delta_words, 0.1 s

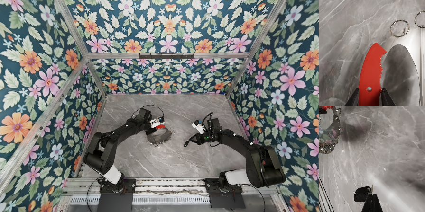R 209 817 375, -72 67 17, 66 59 46, 1. L -32 801 457, 51 79 34, 32 19 -93, 29. Camera 894, 0 77 63, 100 1 0

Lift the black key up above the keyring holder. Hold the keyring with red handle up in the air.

R left 5 up 21 away 2 tipaway 2 cw 3 tipleft 3 close 1 L right 3 up 55 away 6 tipaway 12 cw 2 tipright 1 close 29
